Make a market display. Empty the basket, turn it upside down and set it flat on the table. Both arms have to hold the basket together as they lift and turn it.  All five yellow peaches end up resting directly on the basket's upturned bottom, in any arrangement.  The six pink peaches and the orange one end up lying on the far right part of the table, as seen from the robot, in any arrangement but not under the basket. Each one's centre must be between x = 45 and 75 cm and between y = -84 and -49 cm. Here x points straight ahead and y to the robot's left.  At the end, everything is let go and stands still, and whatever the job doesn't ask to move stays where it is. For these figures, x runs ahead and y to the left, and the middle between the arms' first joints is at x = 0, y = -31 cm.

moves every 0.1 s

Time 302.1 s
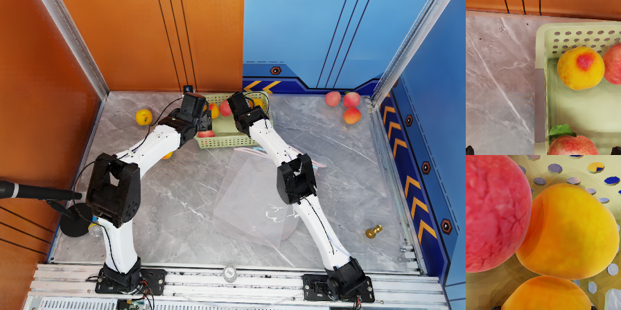C560 R519728427529569566579444523053 L461702407494567574600501507087

hold
hold
hold
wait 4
R500496501
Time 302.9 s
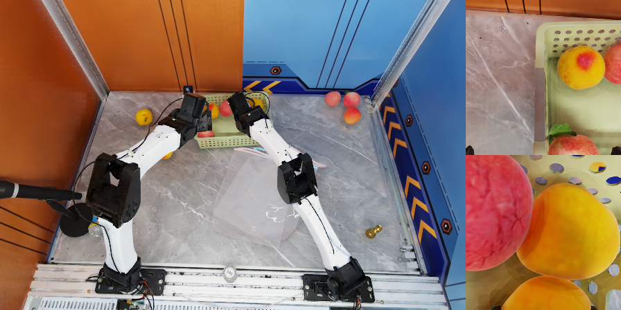C560 R519728426528570566579444524053 L461703407494567574600501507087

R499493501502500501500
R499489503503500501500
R499486505505501501500
R496477506506501501500
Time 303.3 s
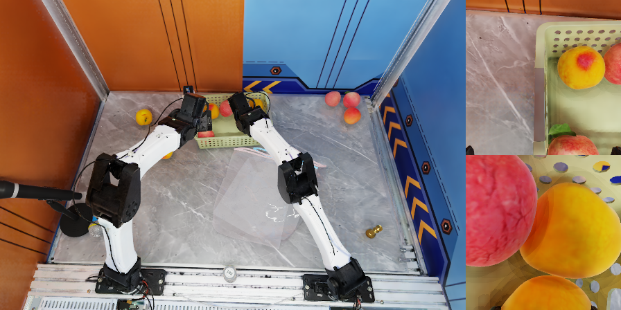C560 R519728426527571565580445526053 L461703407494568574600501507087

R493469506507501502500
R489459507510501503500
R486458508513502504500
R487464506512502503500
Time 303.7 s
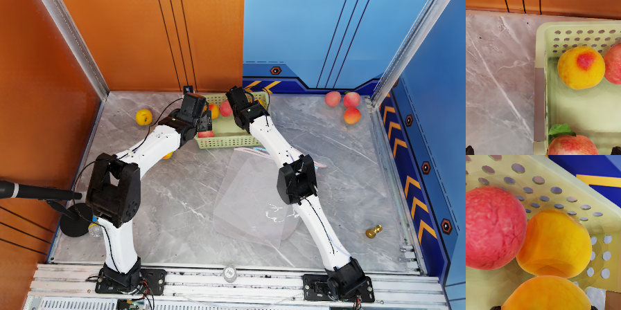C560 R516720426524569568581447526053 L461703407494568574600501507087

R490459506513503503500
R494451508515504504500
R498443510518505506500
R501431511520507508500
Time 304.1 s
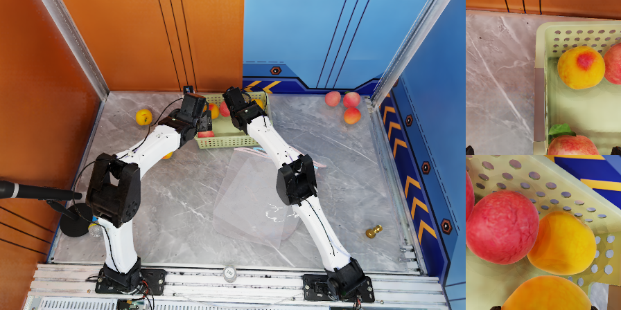C560 R514717424523569569581447526053 L461703407494568574600501507087

R501422514522509510500
R501419516524510513500
R504424512522511513500
R517441503514512510500
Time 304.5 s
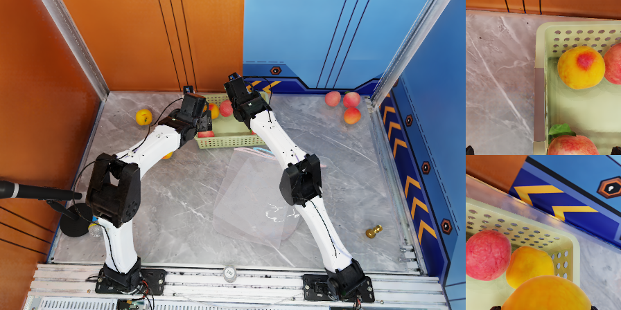C560 R513701426520562576586452516053 L461703407494568574600501507087

R527446499509513509500
R531456496505512507500
R533462497504511505500
R537469496505510506500
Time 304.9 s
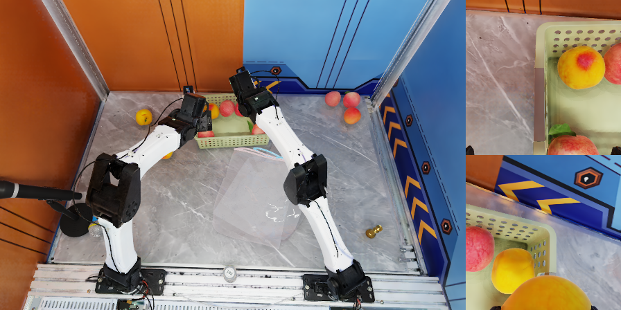C560 R520695422523565573589456511053 L461703407494568574600501507087

R539475494507509507500
R542478492509509508500
R540471500515510511500
R539468505517510512500
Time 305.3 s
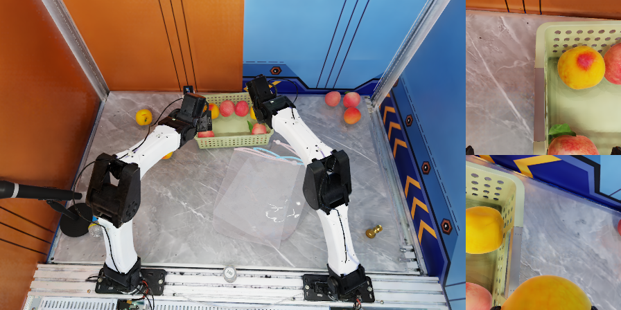C560 R533698413526570566591458508053 L461703407494568574600501507087

R539469505517510512500
R539472504516510512500
R540474502516509511500
R530473506516508509500
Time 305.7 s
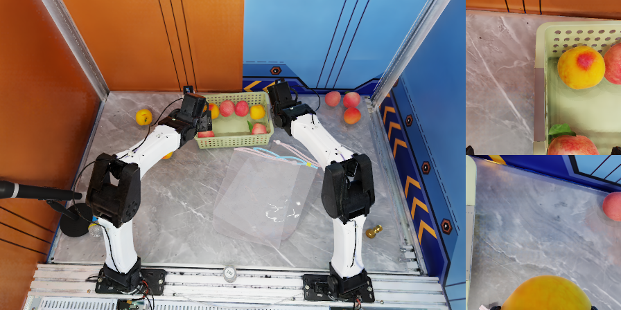C560 R547698408526570566594465500053 L461703407494568574600501507087

R530473506515508509500
R532474506515508509500
R539477501514509509500
R534476504514508507500
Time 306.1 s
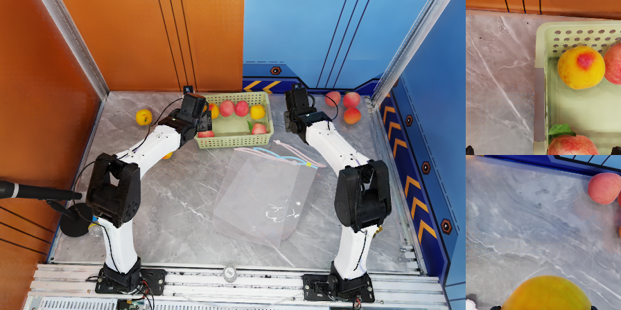C560 R555699404526571566595470495053 L461703407494568574600501507087

R534474505514508507500
R533475504514507507500
R539479500513508507500
R535478503513508506500
